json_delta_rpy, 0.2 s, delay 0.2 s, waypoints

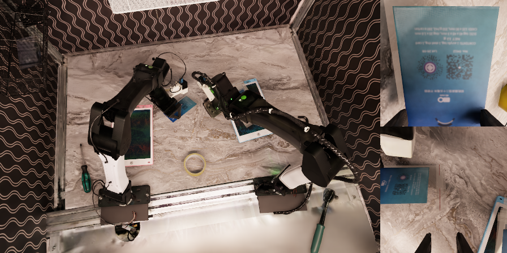R 327 -50 123, 45 31 -84, 57 -82 0, 27. L 319 98 66, -24 -34 -91, -72 -57 40, 75. Camera -25 36 918, 31 -1 -95, -7 -100 -2

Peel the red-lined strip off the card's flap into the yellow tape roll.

{"right": {"position": {"x": 1.0, "y": 2.6, "z": 3.0}, "rotation": {"roll": 0.4, "pitch": -0.9, "yaw": 0.2}}, "left": {"position": {"x": -0.8, "y": -0.5, "z": 13.9}, "rotation": {"roll": -2.9, "pitch": -0.1, "yaw": -1.6}, "grip": 0.70}}
